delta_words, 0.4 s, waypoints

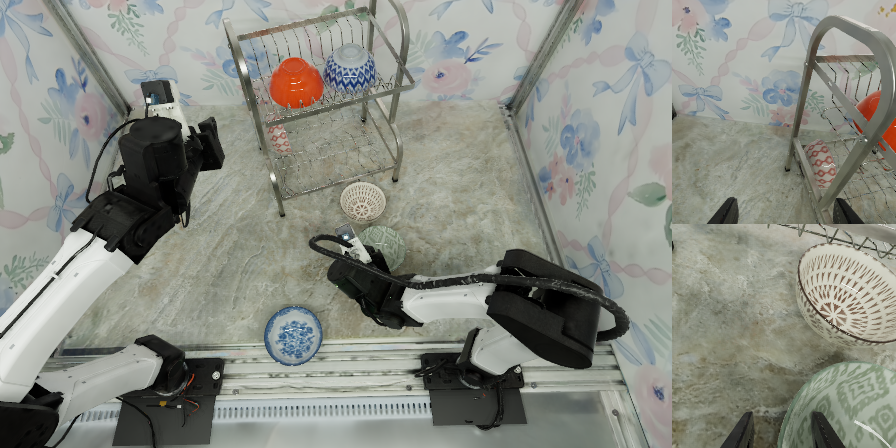R 49 781 357, -15 57 81, 91 -25 34, 34. L -234 488 458, -3 27 96, 99 -12 7, 53. Camera 836, 1 88 48, 100 -1 0

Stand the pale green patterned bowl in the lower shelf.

R right 1 tipaway 0 close 34 L right 0 open 1
